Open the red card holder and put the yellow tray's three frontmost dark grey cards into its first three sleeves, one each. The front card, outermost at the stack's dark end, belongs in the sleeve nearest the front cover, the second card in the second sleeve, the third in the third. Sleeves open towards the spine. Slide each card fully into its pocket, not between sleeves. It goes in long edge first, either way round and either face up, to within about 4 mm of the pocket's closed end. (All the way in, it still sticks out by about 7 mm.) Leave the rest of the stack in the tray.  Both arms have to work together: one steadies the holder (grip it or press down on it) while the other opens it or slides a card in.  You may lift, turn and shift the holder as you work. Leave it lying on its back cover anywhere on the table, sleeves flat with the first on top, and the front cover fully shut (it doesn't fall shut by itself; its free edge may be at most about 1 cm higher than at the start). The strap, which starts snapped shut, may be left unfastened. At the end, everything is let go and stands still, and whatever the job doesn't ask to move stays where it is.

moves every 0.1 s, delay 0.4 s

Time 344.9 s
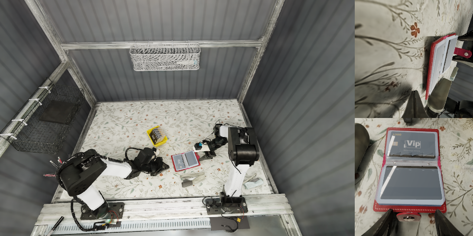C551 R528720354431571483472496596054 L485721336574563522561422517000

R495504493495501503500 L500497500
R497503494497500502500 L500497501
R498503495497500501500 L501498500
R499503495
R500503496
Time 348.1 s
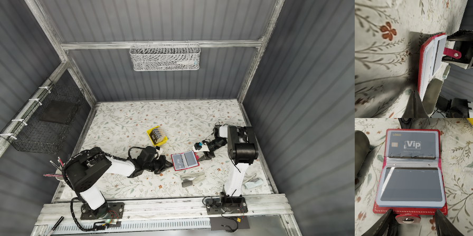C551 R526721353428567482474498596054 L490719338579558520555418517000

R501503497 L502491504504501496500
R501503497 L503488504505501492500
R501503497 L503485504506501488500
R501503497 L507481505506500487500
R501503497 L511480506505500488500
R501503497 L514483506503500492500
R501503497 L515488507502499495500
R501503497 L514495506
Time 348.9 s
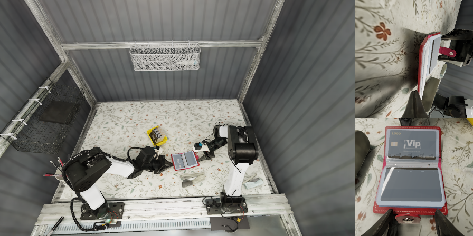C551 R526721353428567482474498597054 L491715338584549522547413513000

R501503497 L511501505
R501503497 L506509504497498504500
R501503497 L503513505496497505500
R501503497 L504514505496497506500
R501503497 L501518504495497507500
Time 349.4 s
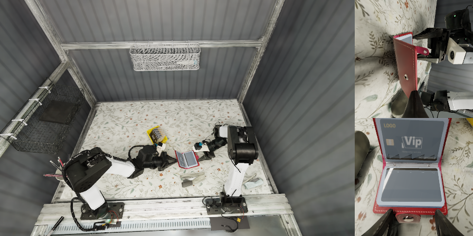C551 R526721353428567482474498597054 L498706340590538522538408507000

R501503497 L498521502495497507500
R501503497 L495525502494497508500
R501503497 L495525501494497508500
R501503497 L495525501494497508500
R501503497 L495524501494497508500
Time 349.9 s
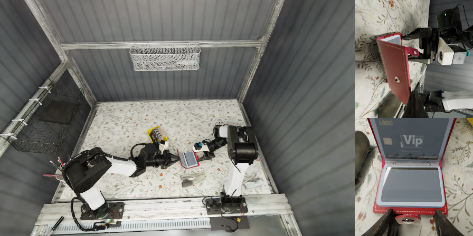C551 R526721353428567482474498597054 L501703341591535523535407505000

R501503497 L495521501495498507500
R501503497 L496513501497498505500
R501503497 L498506501
R501503497
R501503497
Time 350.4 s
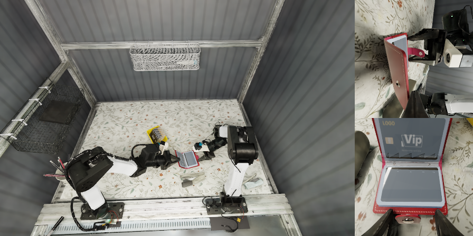C551 R526721353428567482474498597054 L500708341588542523541409510000

R501503497
R501503497
R501503497
R501503497 L486501496500501503514
R501503497 L472503493499501506512
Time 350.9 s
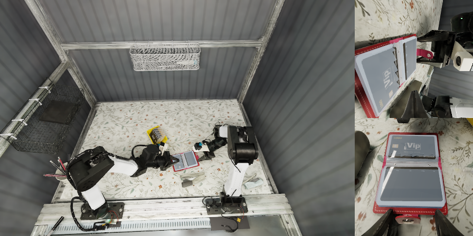C551 R526721353428567482474498597054 L499709341587543523542410511000

R501503497 L469503491499501507509
R501503497 L466505490499501507513
R501503497 L471509488499502506513
R501503497 L472514486498503507507
R501503497 L477512487498503505500
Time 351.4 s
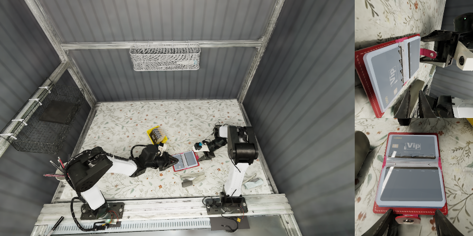C551 R526721353428567482474498597054 L494710341585548524546412512015

R501503497 L485509490499503503500
R501503497 L489509491
R501503497 L491510492
R501503497 L492511493
R501503497 L494510494
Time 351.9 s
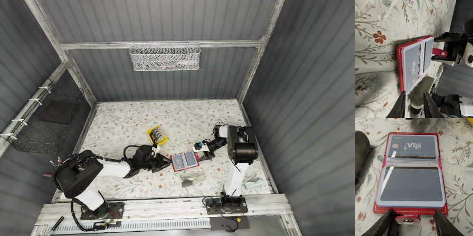C551 R526721353428567482474498597054 L487713339581553523551415514025

R501503497 L497510495
R501503497 L499509496
R501503497 L500507497
R501503497 L500504496
R501503497 L499501496
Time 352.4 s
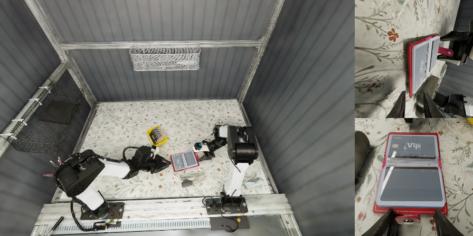C551 R526721353428567482474498597054 L486717338581555523553416514025

R501503497 L499499496
R501503497 L498500496
R501503497 L498500495
R501503497 L498501495
R501503497 L498501496
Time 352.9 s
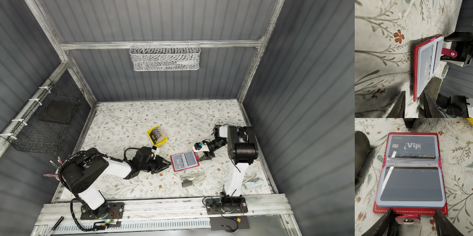C551 R526721353428567482474498597054 L486718338581554523553416514025

R501503497 L499500497
R501503497
R501503497
R501503497
R501503497
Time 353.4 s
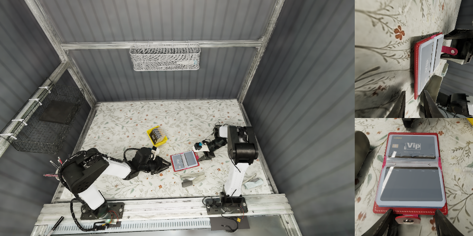C551 R526721353428567482474498597054 L486718337582554521552416513025

R501503497 L504500502
R501503497 L508502503
R501503497 L513502504
R501503497 L517501507
R501503497 L521497509
R501503497 L520498510
R501503497 L517498510500497500500
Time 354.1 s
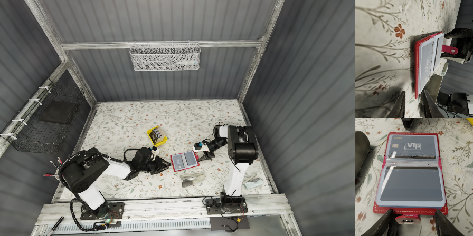C551 R526721353428567482474498597054 L487720337582554520552416513025

R501503497 L514499509499497500500
R501503497 L511496508499497500500
R501503497 L509493507499497501500
R501503497 L509488506500497500500
R501503497 L508483506500497499500
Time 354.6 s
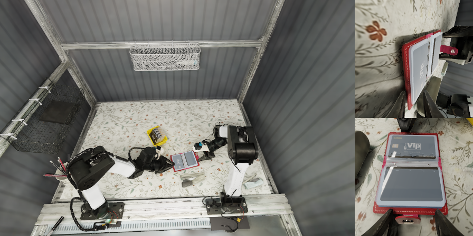C551 R526721353428567482474498597054 L492719338582553520552415511025

R501502497 L511477507500497498500
R501502497 L514470508501497497500
R501502497 L519467510501497496500
R502502497 L522469510501497496500
R502502497 L516478508500497498500
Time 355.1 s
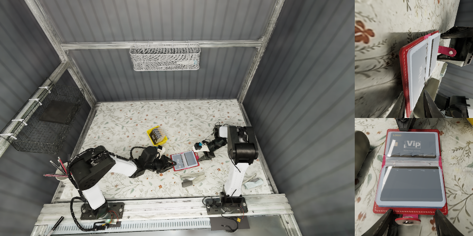C551 R526721353428567482474498597054 L494717339582553520552415513025

R501502497 L510485506500497499500
R502502498 L504491505
R502502498 L503491505
R502502498 L503491505
R502502497 L504490505
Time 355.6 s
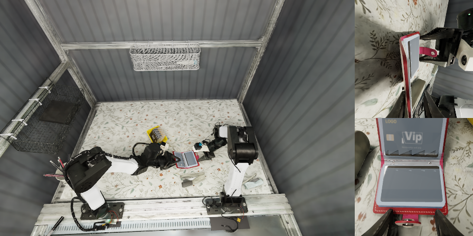C551 R526721353428567482474498597054 L500710340584550520548413511025

R501502497 L504490504
R502502498 L503491503
R502502498 L502494502
R502502498 L500499501
R502502498
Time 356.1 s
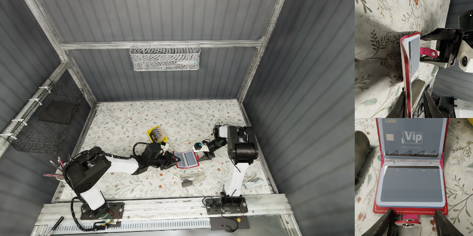C551 R526721353428567481474498596054 L500708341584550521548413512025

R502502498
R502502498
R504499499499501498500 L509493502500500499507
R505496500499502498500 L518485504500500498507
R508496500500502497500 L526484506501500497500
R510496501500502496500 L529489507501500497500
R514491502501502495500 L527506507499500500495
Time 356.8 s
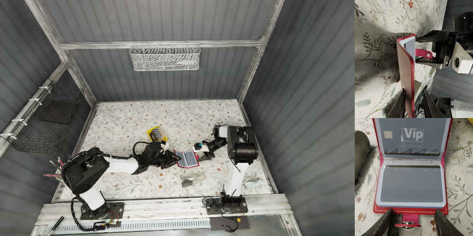C551 R526721353428567481474499597054 L502706342584549522547413512029

R518487504502501493500 L526520507497499502495
R523477504503501488500 L523530507496499505483
R527468507505500484500 L522533506497499507486
R527456511508501483500 L518535505497499510486
R524450513509501484500 L513537504496499512493
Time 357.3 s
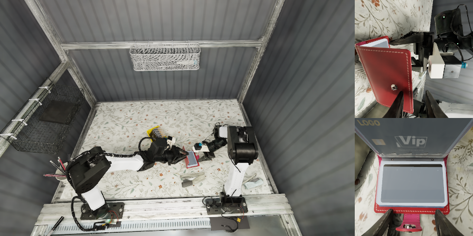C551 R527721352429567480474501597054 L513700344587544523543410509027

R519458509507502488500 L505534502496499511500
R515463506505502490500 L500534501496500512496
R512467504504502491500 L497534500496500513500
R511466507506502492500 L498534499497500513500
R510465509508502493500 L496534498497500513500
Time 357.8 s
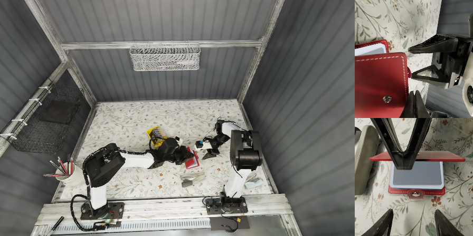C551 R534711353443580482473502596054 L521706347584550522549413512002

R507468508507501495500 L495533497497500512500
R505474507507501497500 L494535497496500514500
R504479507506501498500 L493537497495500517500
R504481507507501499500 L493537497495500518500
R503481508507501500500 L491538496495500517500
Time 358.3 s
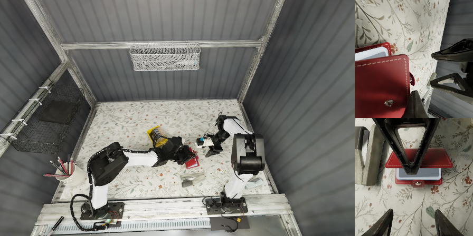C551 R537705353450585482474505596054 L523708348580556522554417513000

R503481509508501500500 L489539496495501515500
R503481509508501500500 L488539495495501514500
R503483509507501500500 L488536495496501512500
R502489506505501500500 L489532496497500510500
R501496503 L491528497497500508500
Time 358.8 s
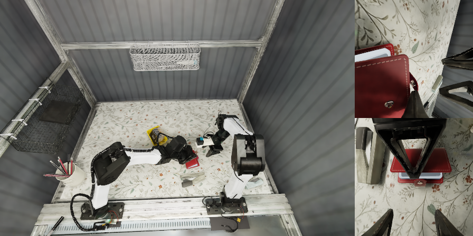C551 R537704353451586482474505596054 L524711348574564520562423515000

L493524497498501506500
L494523497498501506500
L494522497498501505500
L494520497498501505500
L496513498499500503500
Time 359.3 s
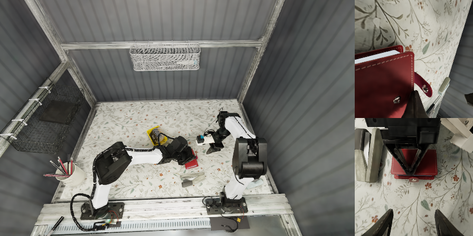C551 R537700354451586487474500597054 L523714347571568519566426517000

L497507499
L497507499
L497507499
L497507499
L497507499
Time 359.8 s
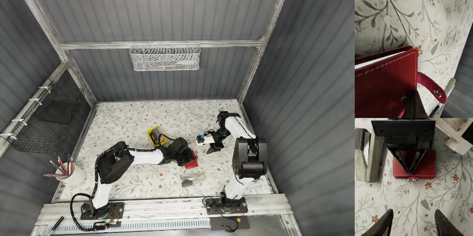C551 R537700354451586487475500597054 L522718347569570518568428517000

L496496499
L495486498
L486469496499500503515
L477453494499500504515
L461440490499500504527
L451432487499500502516
L462444492501500499508
L477463495
L492482495
L495491495
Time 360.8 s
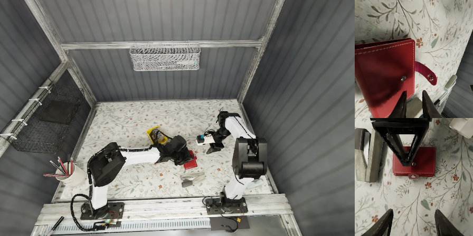C551 R537700354451586487475500597054 L512705344564575517572433518030

L498488496
L500485498501501496500
L502483499501501496500
L503485500501501496500
L502491501
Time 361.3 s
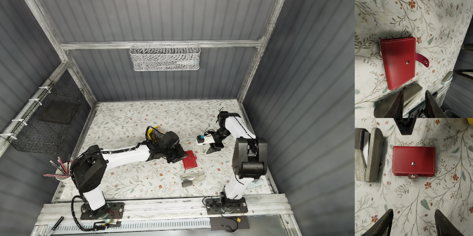C551 R537700355451586488475500597054 L507703343562576517574435519030

L502496502
L501498502
L501498502
L501498502
L501498502
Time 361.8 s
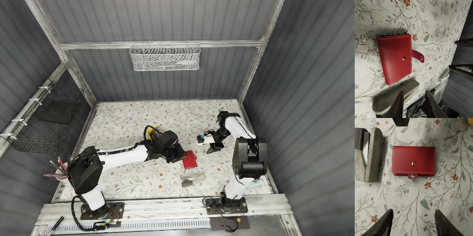C551 R537700355451586488475499597054 L508699342565574516572433518030

L501498502
L502499501
L502498501
L502498501
L502498501
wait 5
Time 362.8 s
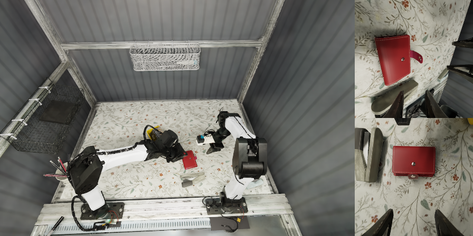C551 R537700355451586488475500597054 L508698343566574517571432518030

hold
hold
hold
hold
hold
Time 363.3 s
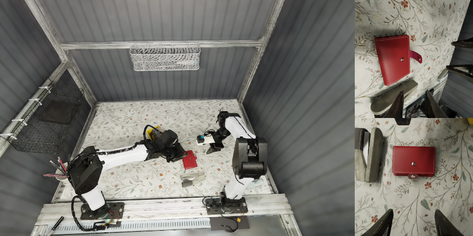C551 R537700355451586488475500597054 L508698343566574517571432518030

hold
hold
hold
hold
hold
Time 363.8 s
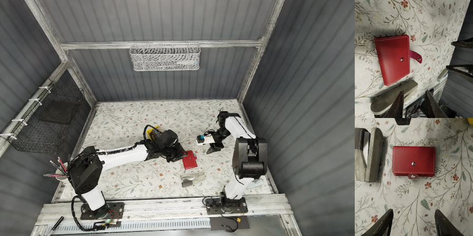C551 R537700355451586488475500597054 L508698343566574517571432518030

hold
hold
hold
hold
hold
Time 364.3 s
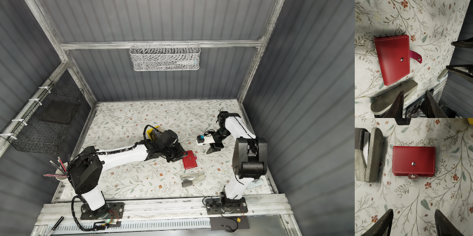C551 R537700355451586488475500597054 L508698343566574517571432518030

done
